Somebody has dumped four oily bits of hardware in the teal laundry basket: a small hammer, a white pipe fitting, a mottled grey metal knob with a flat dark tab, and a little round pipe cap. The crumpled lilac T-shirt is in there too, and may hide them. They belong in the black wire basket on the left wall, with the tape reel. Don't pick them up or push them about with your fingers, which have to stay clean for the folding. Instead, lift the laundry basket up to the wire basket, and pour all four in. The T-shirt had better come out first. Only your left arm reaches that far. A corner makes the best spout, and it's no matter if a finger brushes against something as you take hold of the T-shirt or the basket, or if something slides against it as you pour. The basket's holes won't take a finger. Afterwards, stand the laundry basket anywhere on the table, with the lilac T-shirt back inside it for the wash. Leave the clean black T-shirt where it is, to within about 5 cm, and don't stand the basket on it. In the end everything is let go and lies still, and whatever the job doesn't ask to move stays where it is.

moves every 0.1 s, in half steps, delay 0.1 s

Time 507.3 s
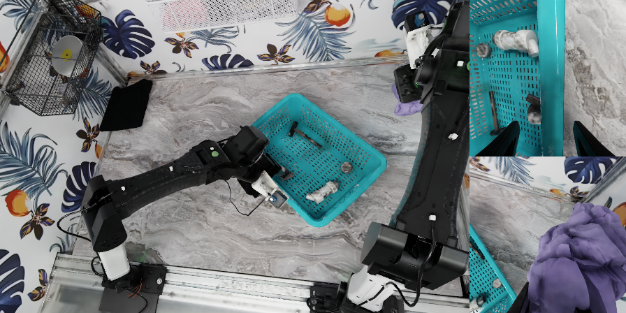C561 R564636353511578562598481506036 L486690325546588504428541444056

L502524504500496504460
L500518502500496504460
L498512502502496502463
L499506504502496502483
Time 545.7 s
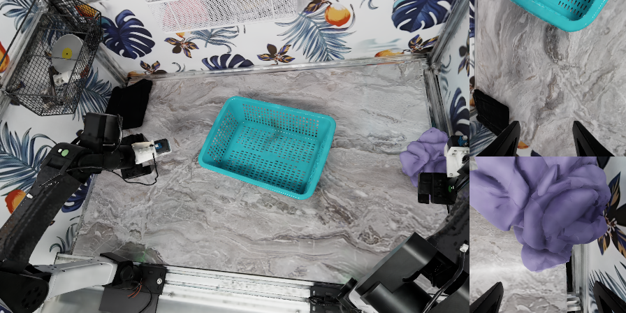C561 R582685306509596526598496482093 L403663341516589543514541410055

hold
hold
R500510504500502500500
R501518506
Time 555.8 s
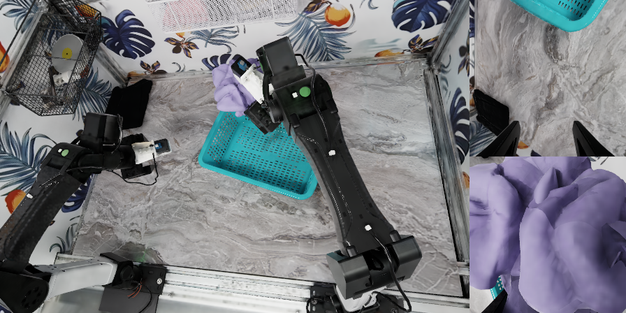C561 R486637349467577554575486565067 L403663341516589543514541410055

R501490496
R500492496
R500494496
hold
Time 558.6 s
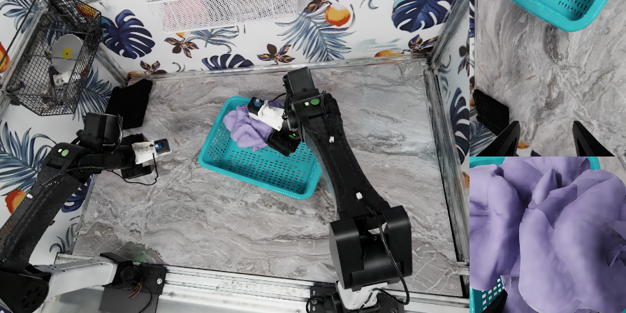C561 R491668345458585532552494585067 L403663341516589543514541410055

R503590492486490498500
R503598492484492498500
R505598489484492498500
R504586487484494498500
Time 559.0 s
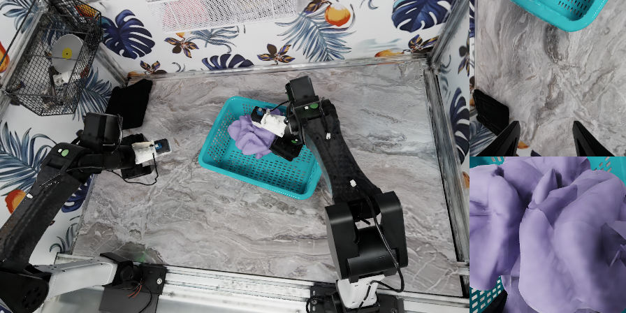C561 R491678346459587527549496587067 L403663341516589543514541410055

R504584485483496496500
R504578485485496496500
R504576485485496496500
R504570483485498496500
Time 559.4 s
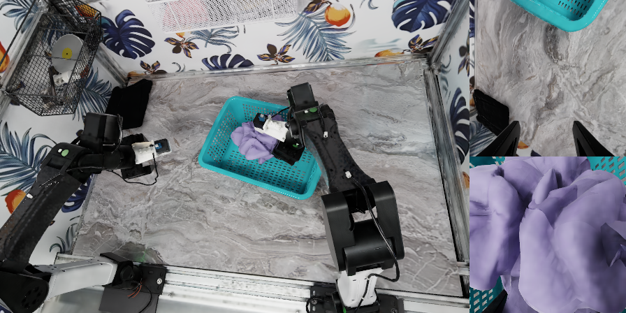C561 R492685346459588525547497588067 L403663341516589543514541410055

R506568481485498496500
R506564481485498496500
R506562481485498496500
R508564481485500494500
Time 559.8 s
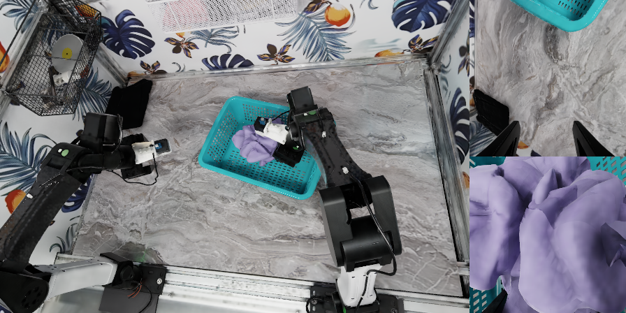C561 R492689346459588524546497589067 L403663341516589543514541410055

R507562477485500494500
R507560477485500494500
R507560479485500494500
R507556479485500494500
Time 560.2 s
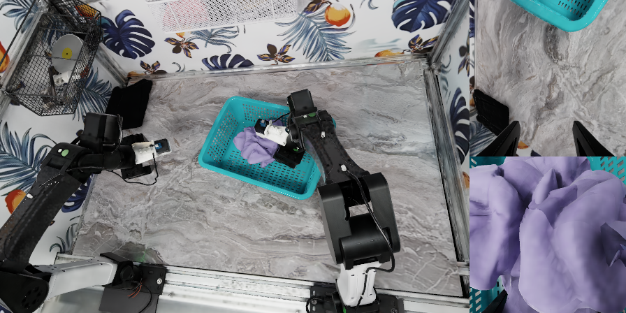C561 R492692346460589524546497589067 L403663341516589543514541410055

R507552477485500496500
R507550475483500496500
R509548473483500496500
R507548473483500496500
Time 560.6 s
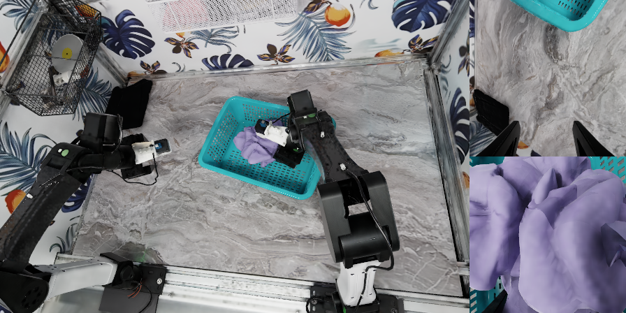C561 R492693347460589524545496589067 L403663341516589543514541410055

R507548473483500496500
R505542475483500496500
R505532477485500496500
R504518483490500497500
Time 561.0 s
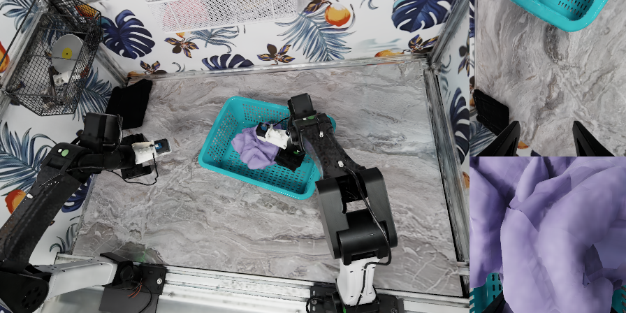C561 R492697345461590521545499589067 L403663341516589543514541410055

R504510485494500497500
R504506487
R503506490
R503502494
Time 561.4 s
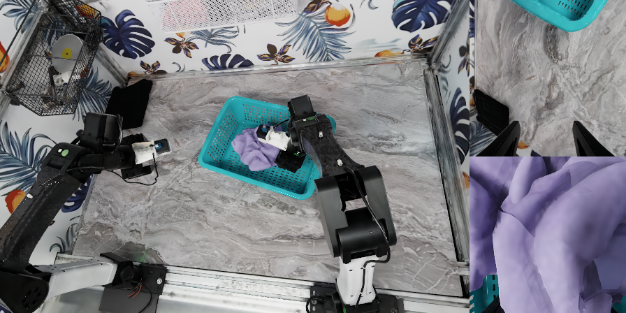C561 R493699344462590519545500589067 L403663341516589543514541410055

hold
hold
hold
R500498502500500500527
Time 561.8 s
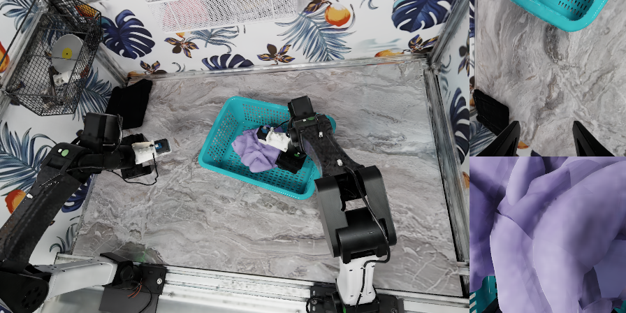C561 R493699343462591518545501589067 L403663341516589543514541410055

R500496502500500500527
R500494504502500502515
R499490508
R505478505
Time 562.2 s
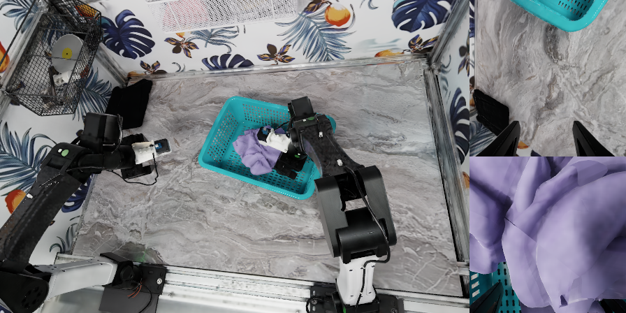C561 R493699342463591516545503589093 L403663341516589543514541410055

R508468503
R520444499
R526420497
R532390496508500503500
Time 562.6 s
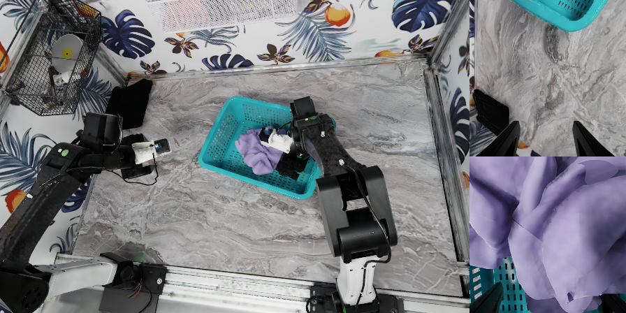C561 R495699341463592514545505589093 L403663341516589543514541410055

R533372494511500505500
R535366488509502507500
R535366477507504509500
R535362473505506511500
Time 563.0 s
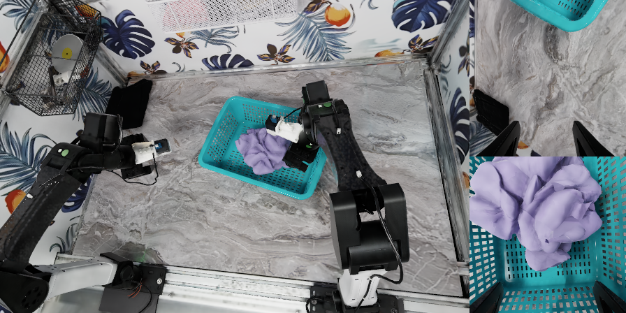C561 R502683341463591519547501588093 L403663341516589543514541410055

R532358470506508515500
R527364470508508515500
R522374469506508515500
R513402472504506514500
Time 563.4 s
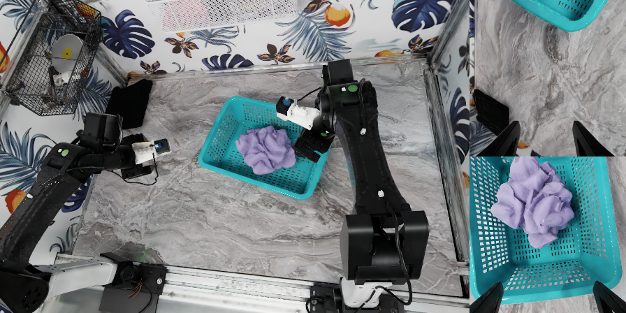C561 R509664340461589524552500585093 L403663341516589543514541410055

R507424475503504512500
R499452478503502508500
R496464484503500508500
R493466493507500505500
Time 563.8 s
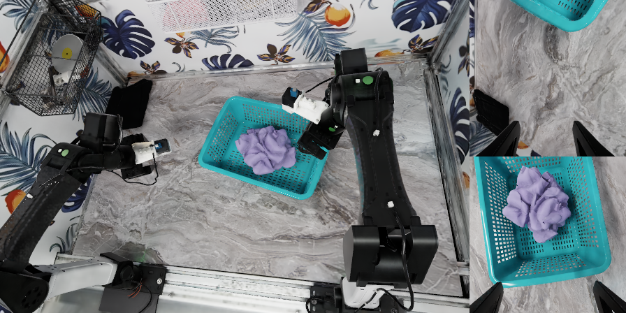C561 R511657337459588523554503584093 L403663341516589543514541410055

R494466497509500505500
R496466499509500505500
R496468499511500505500
R496470500509500505500
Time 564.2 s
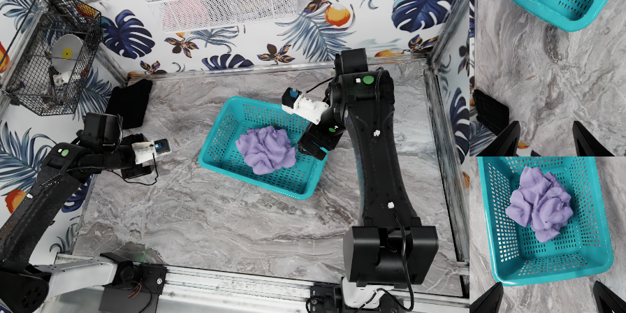C561 R510656336458588523554504584093 L403663341516589543514541410055

R498480500506500503500
R498490502
hold
hold
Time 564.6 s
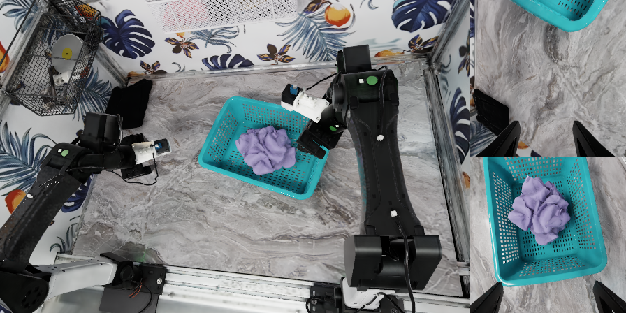C561 R510652336456586526554502584093 L403663341516589543514541410055

hold
hold
hold
hold
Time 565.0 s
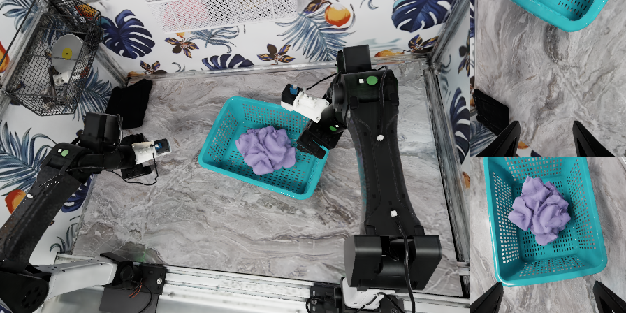C561 R510652336456586526554502584093 L403663341516589543514541410055

hold
hold
hold
hold
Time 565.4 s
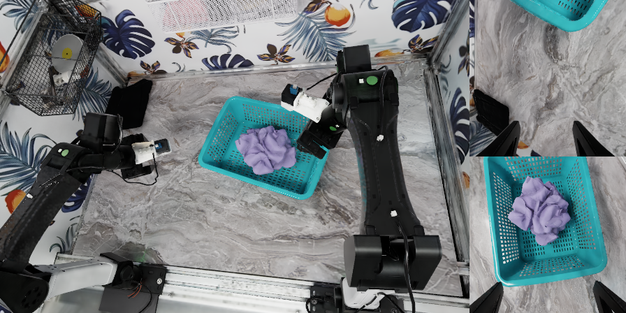C561 R510652336456586526554502584093 L403663341516589543514541410055

hold
hold
hold
hold
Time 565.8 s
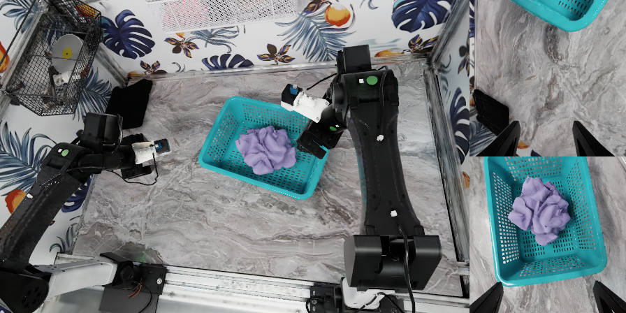C561 R510652336456586526554502584093 L403663341516589543514541410055

hold
hold
hold
hold
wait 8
done
